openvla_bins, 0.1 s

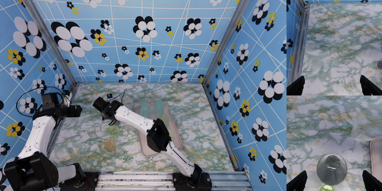R -188 112 874, -11 10 99, 97 -19 12, 91. L -425 85 818, 0 -1 100, 100 0 0, 91. Camera 876, -1 -63 -77

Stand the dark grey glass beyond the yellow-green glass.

128 127 128 128 127 129 255 128 128 128 128 128 128 255
